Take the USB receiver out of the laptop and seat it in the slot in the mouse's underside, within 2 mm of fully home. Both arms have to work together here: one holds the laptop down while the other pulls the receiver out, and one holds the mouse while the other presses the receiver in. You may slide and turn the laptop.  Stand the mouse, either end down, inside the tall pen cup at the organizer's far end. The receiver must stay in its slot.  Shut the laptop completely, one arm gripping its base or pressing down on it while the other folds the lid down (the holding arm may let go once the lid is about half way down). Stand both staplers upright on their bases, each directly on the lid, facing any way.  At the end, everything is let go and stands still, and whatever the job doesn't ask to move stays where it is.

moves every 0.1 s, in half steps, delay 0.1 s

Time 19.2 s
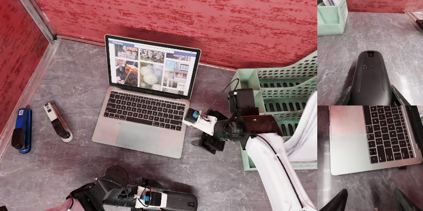C567 R531678303446582518532500595075 L508679252591539489488500401055

R497506495 L499534494499506502490
R500506498 L499528494498506500490
R500504500 L499526496
R500504502 L499530494
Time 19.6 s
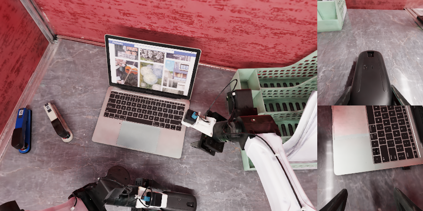C567 R531679302446583517532502595075 L508683252591539489488500401055

L497530495498506500490
L496524493498506500490
L496518493498506500490
L496516493498506500490
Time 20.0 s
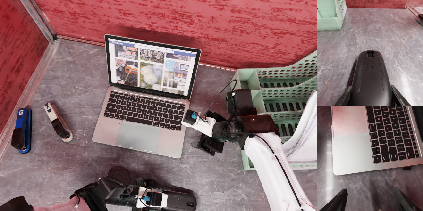C567 R531679302446583516532502595075 L509684253591539489488501401055

L496518491498506500490
L496518491497506503490
L496516493497504503490
L497510495
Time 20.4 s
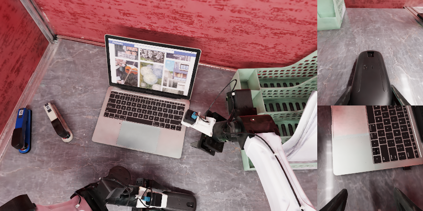C567 R531679302446583516532502595075 L508685252591539488486500401055

L497506497
L498504499
hold
hold
